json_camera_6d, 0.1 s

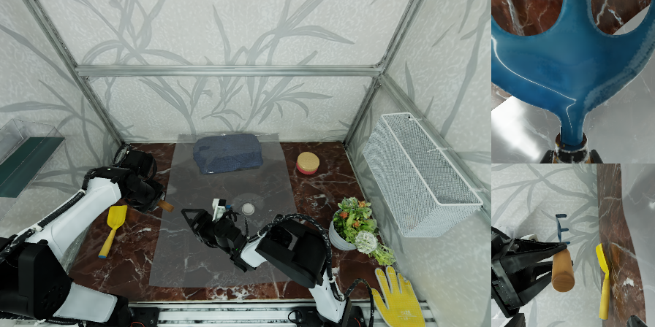R -194 183 737, -84 -36 40, 8 66 75, 70. L -305 134 761, 6 40 91, 48 -81 33, 23. Camera 800, 0 -64 -77
{"right": {"position": [-0.194, 0.183, 0.737], "rotation": [0.533, -0.661, 0.528, 0.078, 0.660, 0.748], "gripper": 0.070}, "left": {"position": [-0.305, 0.134, 0.761], "rotation": [-0.875, -0.419, 0.243, 0.480, -0.814, 0.326], "gripper": 0.023}}

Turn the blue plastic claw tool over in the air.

{"right": {"position": [-0.196, 0.175, 0.727], "rotation": [0.518, -0.660, 0.544, 0.025, 0.648, 0.761], "gripper": 0.070}, "left": {"position": [-0.301, 0.123, 0.758], "rotation": [-0.865, -0.431, 0.257, 0.495, -0.819, 0.291], "gripper": 0.000}}
